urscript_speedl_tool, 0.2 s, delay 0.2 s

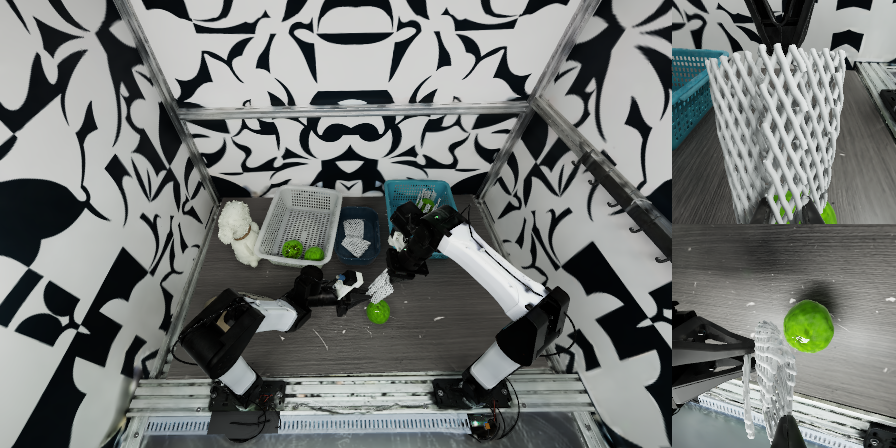R 152 693 370, -31 95 -5, 95 31 5, 0. L 86 767 359, 97 19 13, 14 0 -99, 14. Camera 907, 0 78 63, 100 0 0

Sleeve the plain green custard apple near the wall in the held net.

speedl(in_tool([-0.001, -0.002, 0.001, 0.01, -0.01, 0.00]), a=5) # right
rq_move(213) # right
speedl(in_tool([0.013, -0.001, -0.002, 0.00, 0.03, 0.04]), a=5) # left
rq_move(231) # left
